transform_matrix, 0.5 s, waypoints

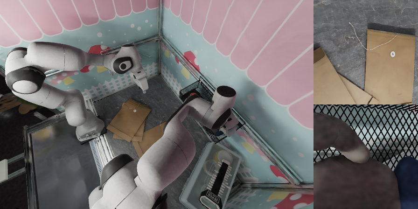R 658 -210 381, 13 -18 -98, -3 -98 17, 54. L 419 229 346, 0 -42 -91, 1 -91 42, 66. Camera 232 -302 1087, 25 44 -86, 87 -49 0
right matrix: 0.991 -0.028 0.128 0.658 -0.005 -0.984 -0.177 -0.210 0.131 0.175 -0.976 0.381; gripper: 0.054
left matrix: 1.000 0.006 0.000 0.419 0.006 -0.907 -0.421 0.229 -0.002 0.421 -0.907 0.346; gripper: 0.066

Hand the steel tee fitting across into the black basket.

right matrix: 0.992 -0.027 0.126 0.660 -0.005 -0.984 -0.176 -0.209 0.129 0.174 -0.976 0.381; gripper: 0.013
left matrix: 1.000 0.008 0.001 0.419 0.007 -0.907 -0.420 0.229 -0.002 0.420 -0.907 0.346
